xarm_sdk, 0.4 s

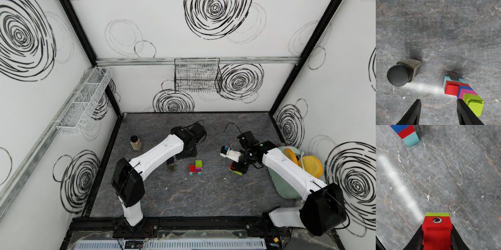R 249 -173 124, 16 27 -95, 87 -50 1, 31. L 296 78 167, 29 6 -95, 20 -98 0, 49. Camera -125 65 894, 65 0 -76, -1 -100 0
right.set_servo_cartesian([248.9, -173.1, 124.2, 179.6, -18.3, 60.1])
right.set_gripper_position(284)
left.set_servo_cartesian([295.6, 78.3, 166.5, 179.8, -17.3, 11.6])
left.set_gripper_position(450)

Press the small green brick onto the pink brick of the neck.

right.set_servo_cartesian([258.6, -120.7, 138.9, 180.6, -17.7, 70.0])
right.set_gripper_position(0)
left.set_servo_cartesian([306.3, 134.1, 161.2, 180.8, -16.7, 20.4])
left.set_gripper_position(452)
